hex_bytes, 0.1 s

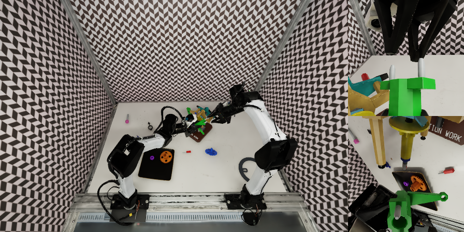R 195 626 482, -68 73 11, 62 64 -46, 33. L 129 665 473, 96 8 28, 26 16 -95, 26. Camera 881, -1 78 63, 100 2 0

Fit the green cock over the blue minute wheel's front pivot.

8008037EF8098047F8A37800800800800800800FFF
